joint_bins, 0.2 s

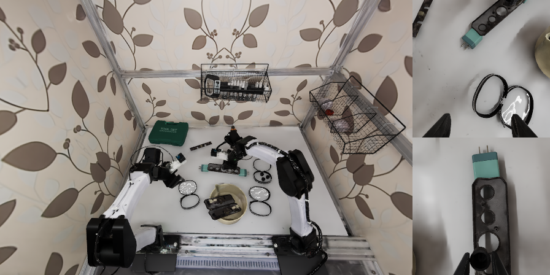R joints 31 121 92 -46 -19 -43, 361 -11 75, 6 42 -91, 98 -21 -3, 20. L joints -2 69 49 -46 28 45, 266 218 150, 36 -48 -80, -79 -61 1, 62. Camera -145 48 887, 66 4 -75, 1 -100 -4

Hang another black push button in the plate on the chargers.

130 130 126 134 130 133 45 128 128 128 128 128 128 172
